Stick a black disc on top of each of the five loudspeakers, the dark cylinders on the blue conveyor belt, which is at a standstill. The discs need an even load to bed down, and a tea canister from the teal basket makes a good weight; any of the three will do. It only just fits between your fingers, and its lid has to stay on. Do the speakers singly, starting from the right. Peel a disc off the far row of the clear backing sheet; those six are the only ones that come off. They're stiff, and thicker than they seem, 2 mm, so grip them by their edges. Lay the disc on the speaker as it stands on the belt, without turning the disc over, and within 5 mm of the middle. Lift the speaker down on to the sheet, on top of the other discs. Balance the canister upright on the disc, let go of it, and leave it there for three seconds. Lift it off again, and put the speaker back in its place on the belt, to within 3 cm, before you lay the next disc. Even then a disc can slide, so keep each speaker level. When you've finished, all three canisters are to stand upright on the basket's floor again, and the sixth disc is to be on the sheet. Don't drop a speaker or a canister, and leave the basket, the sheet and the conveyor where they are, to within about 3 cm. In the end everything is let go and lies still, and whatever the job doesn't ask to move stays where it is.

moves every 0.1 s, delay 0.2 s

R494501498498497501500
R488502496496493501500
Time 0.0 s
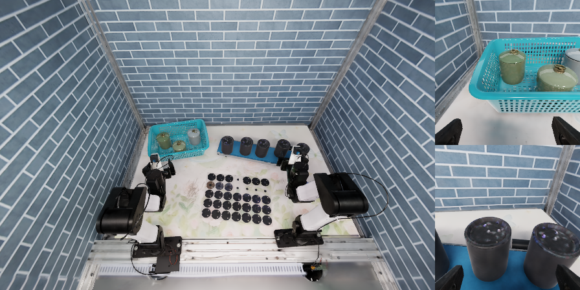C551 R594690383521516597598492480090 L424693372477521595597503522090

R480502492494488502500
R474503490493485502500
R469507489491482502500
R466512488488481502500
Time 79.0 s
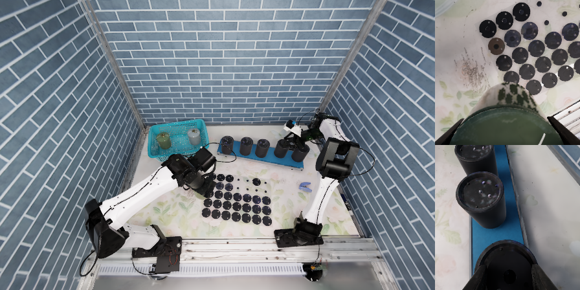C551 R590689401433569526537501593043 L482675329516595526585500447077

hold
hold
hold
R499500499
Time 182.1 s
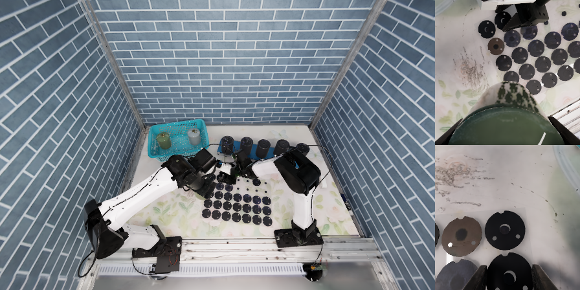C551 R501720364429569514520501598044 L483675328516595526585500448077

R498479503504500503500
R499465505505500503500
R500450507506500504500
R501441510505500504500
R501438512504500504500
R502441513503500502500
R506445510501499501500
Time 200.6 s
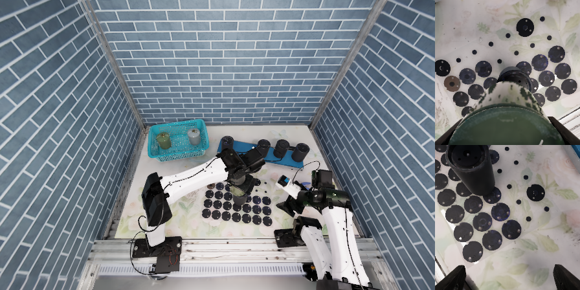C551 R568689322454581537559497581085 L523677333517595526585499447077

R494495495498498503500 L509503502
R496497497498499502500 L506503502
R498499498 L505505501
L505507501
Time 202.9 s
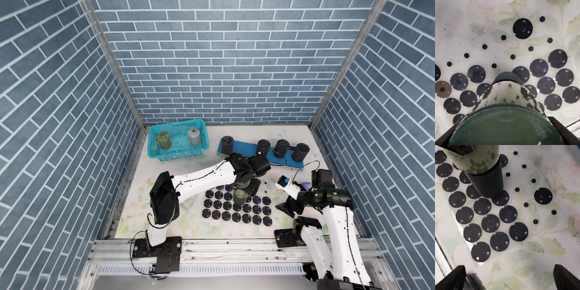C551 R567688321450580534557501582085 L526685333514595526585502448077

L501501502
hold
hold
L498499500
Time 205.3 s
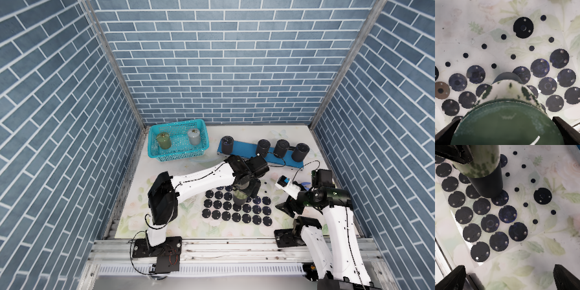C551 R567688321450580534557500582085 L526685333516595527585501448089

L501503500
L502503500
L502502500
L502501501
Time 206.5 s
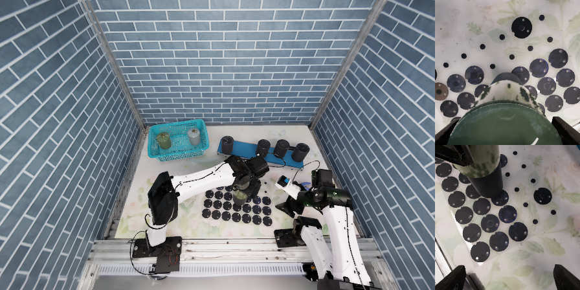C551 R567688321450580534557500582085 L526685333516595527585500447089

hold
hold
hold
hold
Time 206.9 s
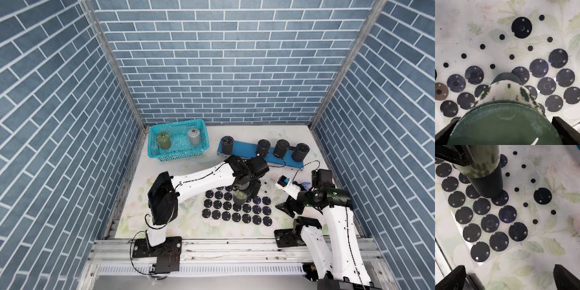C551 R567688321450580534557500582085 L526685333516595527585500447089

hold
hold
hold
hold
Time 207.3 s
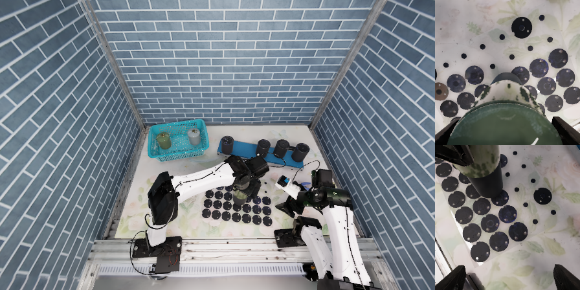C551 R567688321450580534557500582085 L526685333516595527585500447089

hold
hold
hold
hold
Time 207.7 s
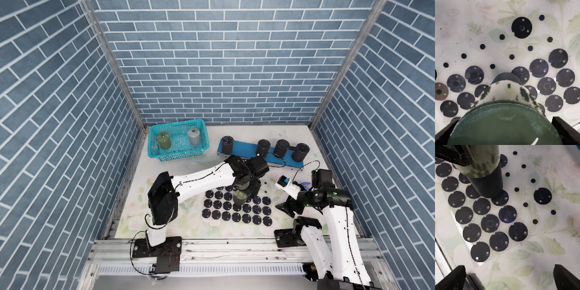C551 R567688321450580534557500582085 L526685333516595527585500447089

hold
hold
hold
hold
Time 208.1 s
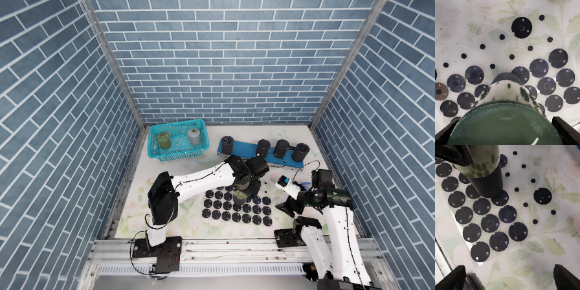C551 R567688321450580534557500582085 L526686333516595527585500447089

hold
hold
hold
hold
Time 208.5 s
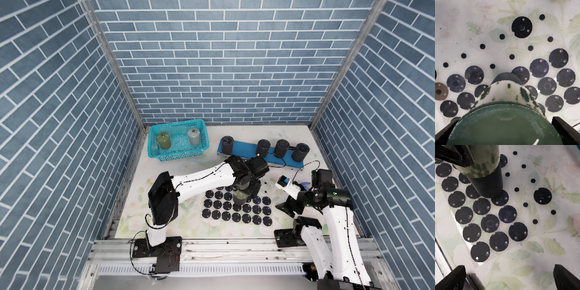C551 R567688321450580534557500582085 L526686333516595527585500447089

hold
hold
hold
hold
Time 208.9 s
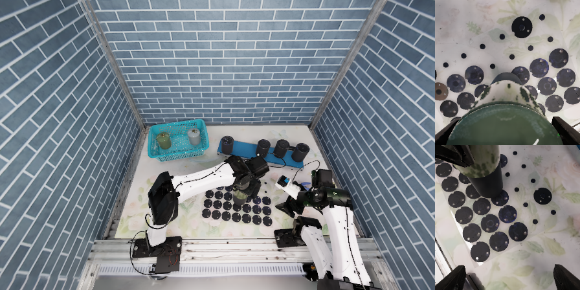C551 R567688321450580534557500582085 L526686333516595527585500447089

hold
hold
L499500501500500500477
L500500500500500500477
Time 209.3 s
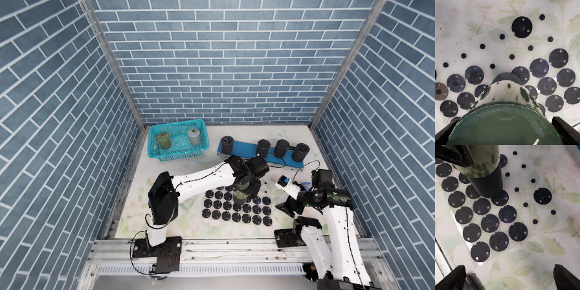C551 R567688321450580534557500582085 L526686333516595527585500447089

L500499500500500500487
L500500500500500500489
L500500500500500500489
L500500500500500500489
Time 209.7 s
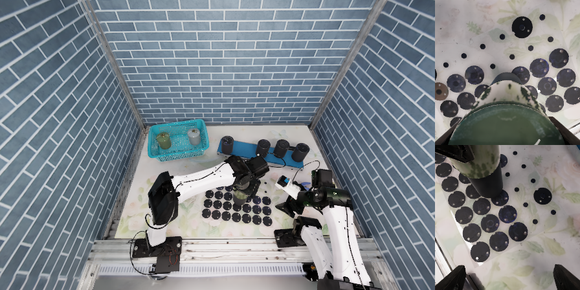C551 R567688321450580534557500582085 L526686333516595527585501447077

L499493500501500499490
L499487500501500497490
L499476500
L499465500501500498490
L494457499501500499490
L490454500501500498490
R494500502 L474469497
R488500504 L459480495
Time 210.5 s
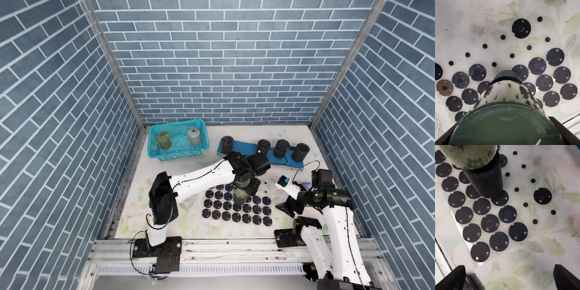C551 R567688321450580534557500582085 L526678333516595527585500447077

R486500506 L456483495
R486502510499505501500 L455479496503500496490
R486503513498508500500 L460478497504501494490
R485505514498508500500 L462482497504501494490
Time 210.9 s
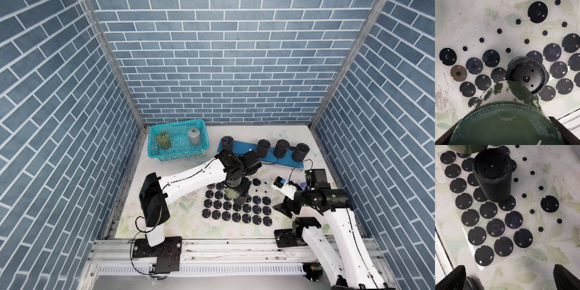C551 R561687320448579532551499586085 L513678331510597524586503449077

R483506516499509500500 L462484498504502494490
R481507519498510500500 L463485498504502493490
R480506519499509500500 L465486498504502493490
R474505523499509500500 L467486498505502493490
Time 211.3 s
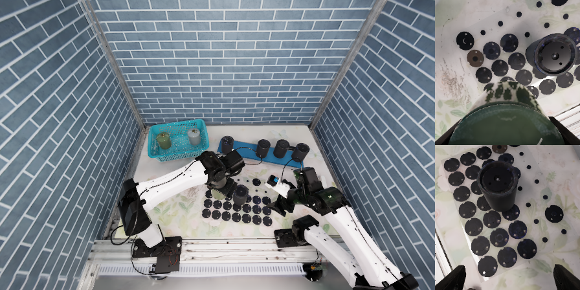C551 R555687322448580530550500587085 L498678329510597523586503449077

R468504525501509500500 L469487498505503494490
R472502523501508501500 L478488500505503494490
R469498525503509502500 L486488501505503494490
R466494527504509503500 L492489501504503495490
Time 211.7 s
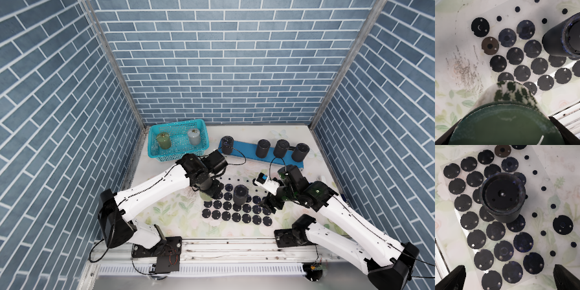C551 R545690324451583527550502587085 L486677328511597523586502450077

R461491526505507504500 L493489501504502495490
R471490523506506505500 L496489502504502495490
R476493521505506504500 L498488502504502495490
R478493518505505504500 L501488501504502495490
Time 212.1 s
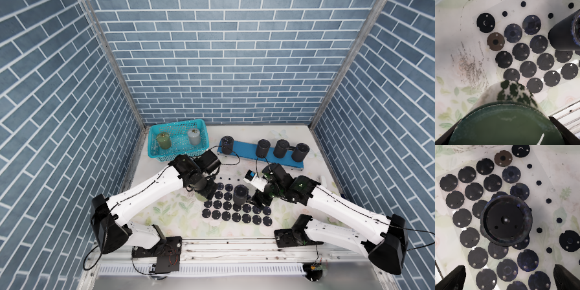C551 R536691329453584528553502585085 L483677328511597523586502449077

R476495517504504503500 L501489501504501495490
R479496516503504503500 L501489501504501495490
R482495515503504503500 L501489501504501495490
R485495513503504503500 L502490502504500495490
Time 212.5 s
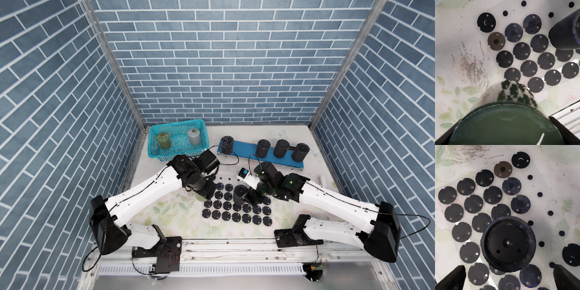C551 R530691332452583529554501584085 L483677327512596523585502448077

R487497511503503503500 L502493503503500497490
R490500510503503503500 L503497503
R490502510503503502500 L502499503
R491504509503503502500 L502500502
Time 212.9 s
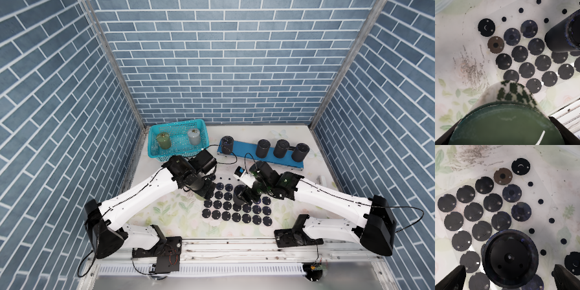C551 R527691333452582530555501584085 L483675327516595526585500447077

R493504508502502501500 L501500502
R496503507502502501500
R498503506502502501500
R498502505502502501500
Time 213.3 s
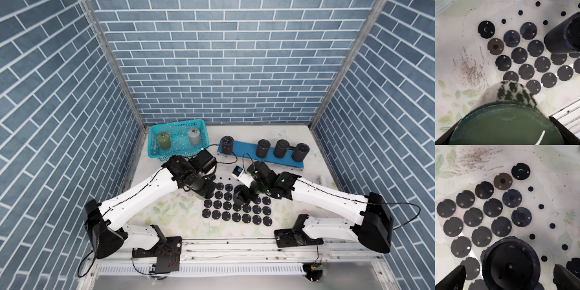C551 R525692334451582531555501584085 L483675328516595527585500448077

R499503505
R499503505
R500504503
R501504502
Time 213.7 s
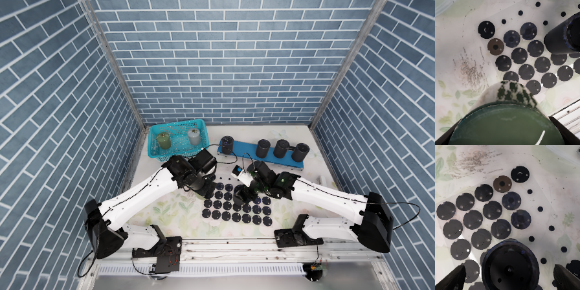C551 R524691335450581532555501583085 L483675328516595527585500448077

R501503501
hold
hold
hold
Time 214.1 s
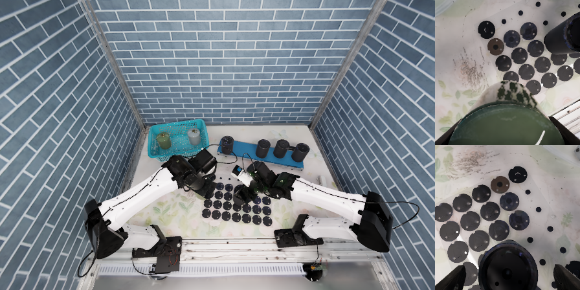C551 R524692336451581533556500583085 L483675328516595527585500448077

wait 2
R501509498
R502516497
R502523497
R499522499
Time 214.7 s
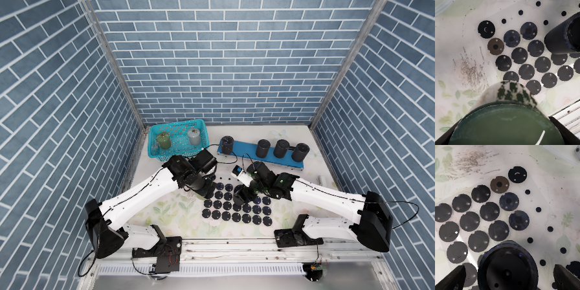C551 R525695335452581533556500583085 L483675328516595526585500448077

R496516501
R495510503
R494502503502500503500
R495498503502500503500
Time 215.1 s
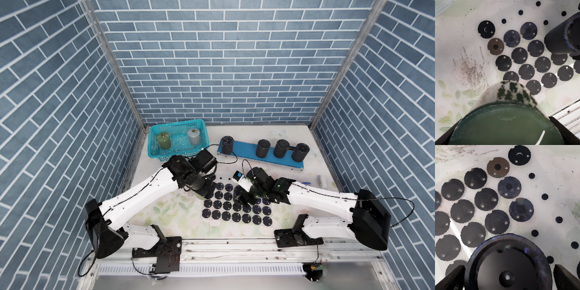C551 R526703334453582532557500582085 L483675328516595526585500448077

R496497502
R497498501
R498499500
hold
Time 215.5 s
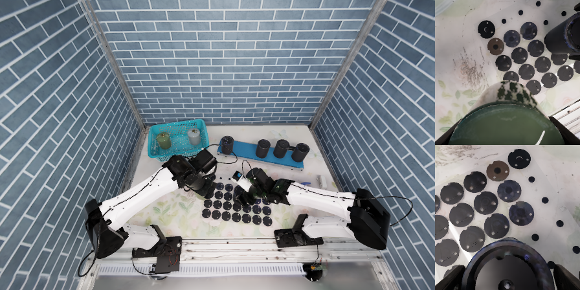C551 R525703335451581533557500582085 L483675328516595526585500448077

R499499500500500500472
R500500500500500500472
R500500500500500500485
R500500500500500500489
